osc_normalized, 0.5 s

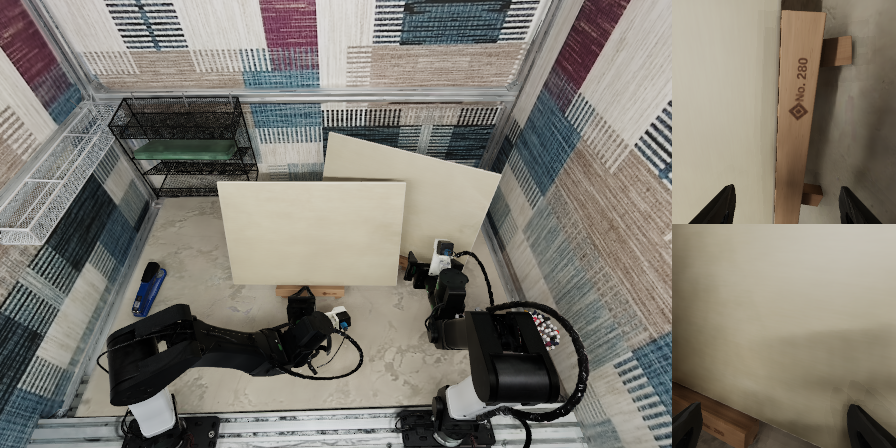R 381 -320 117, 97 -4 -24, -5 -100 -7, 93. L 286 11 71, 90 -7 -43, -43 -2 -90, 63. Camera -114 -63 879, 63 -1 -78, -2 -100 -1

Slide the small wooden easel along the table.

[0.000, 0.000, 0.000, 0.000, 0.000, 0.000, -1.00, 0.111, -0.007, -0.067, 0.009, -0.002, 0.003, -0.36]
